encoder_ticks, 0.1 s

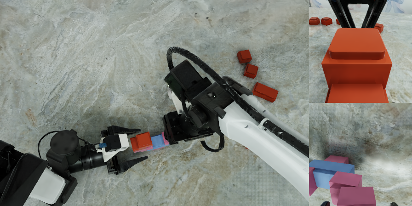R joints 36 107 80 -57 -13 22, 277 -63 78, -6 24 -97, 22 -95 -24, 58. L joints -25 119 21 79 50 15, 255 38 48, 22 -95 -20, -97 -23 1, 67. Camera 152 2 742, 29 -1 -96, -4 -100 0
2454,3270,2956,1401,1903,2303,58,1764,3400,2288,2948,2612,2222,67

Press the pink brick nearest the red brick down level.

2454,3269,2956,1403,1897,2303,57,1761,3405,2286,2952,2606,2216,66
